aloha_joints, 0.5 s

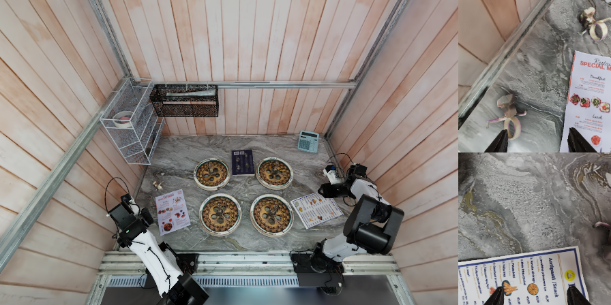R joints -30 88 53 -38 -20 -34, 301 -413 68, 41 17 -90, 15 -98 -12, 51. L joints 48 36 31 -46 8 12, 157 442 122, 51 35 -78, 55 -84 -2, 48. Camera -138 49 907, 64 1 -77, 0 -100 -2
[0.840, 0.637, 0.548, -0.811, 0.144, 0.207, 0.54, -0.526, 1.539, 0.932, -0.661, -0.356, -0.602, 0.57]

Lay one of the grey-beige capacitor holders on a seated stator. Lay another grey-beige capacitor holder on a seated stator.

[1.084, 0.679, 0.509, -0.898, 0.215, 0.357, 0.55, -0.621, 1.614, 1.041, -0.598, -0.345, -0.647, 0.58]
